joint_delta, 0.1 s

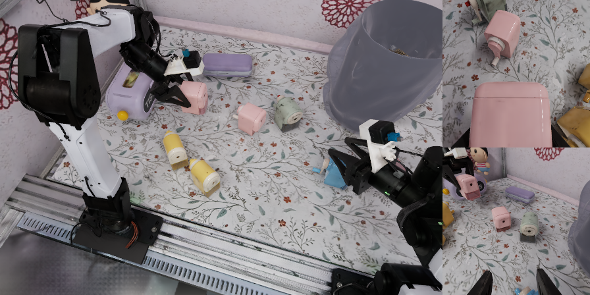R joints 12 41 17 3 -35 -13, 240 -155 176, 63 72 -29, 76 -65 3, 45. L joints 7 105 80 -69 42 93, 332 233 133, 5 -67 -74, -100 -7 0, 55. Camera -134 -5 695, 50 16 -85, 28 -96 -2

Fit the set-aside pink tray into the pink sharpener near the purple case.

R270515493407312368509 L508538438603524485474
